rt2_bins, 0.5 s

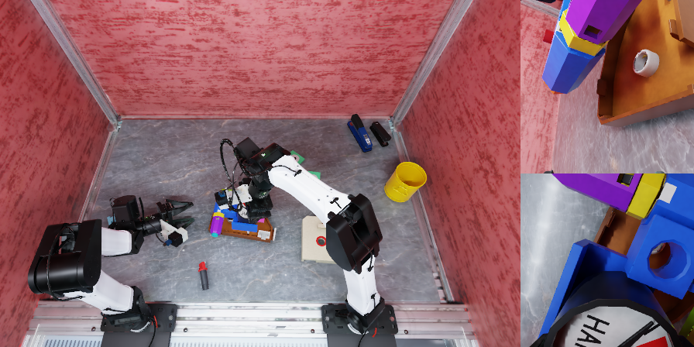R 278 1 134, -12 29 -95, 96 28 -4, 68. L 291 191 75, 45 -85 -29, -49 3 -87, 58. Camera -83 -38 924, 52 1 -85, 1 -100 -1

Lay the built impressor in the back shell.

0 130 132 115 127 128 123 184 127 128 127 129 129 127 100
